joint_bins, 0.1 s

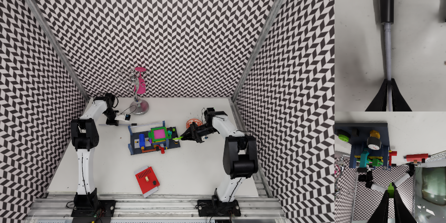R joints 3 102 75 -65 -61 82, 307 -142 153, -7 87 -49, -99 -11 -6, 11. L joints 0 140 122 -68 4 90, 491 289 16, 6 -7 -100, -100 1 -6, 7. Camera -107 -60 880, 63 0 -77, 0 -100 -1

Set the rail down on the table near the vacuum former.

128 128 128 128 128 128 0 128 127 129 127 128 128 0
